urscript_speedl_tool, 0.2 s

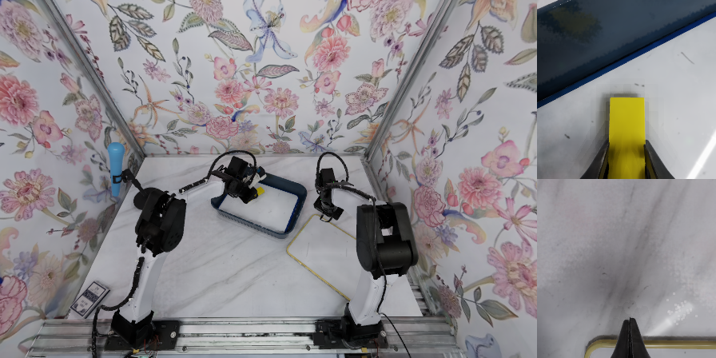R 248 760 468, 25 92 30, 77 0 -64, 0. L -61 765 556, 44 83 35, 62 0 -78, 29. Camera 794, 0 77 64, 100 0 0

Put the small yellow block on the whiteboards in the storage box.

speedl(in_tool([0.000, -0.011, 0.015, 0.07, 0.03, 0.03]), a=5) # right
rq_move(255) # right
speedl(in_tool([0.000, 0.000, 0.000, -0.02, 0.02, -0.02]), a=5) # left
rq_move(142) # left
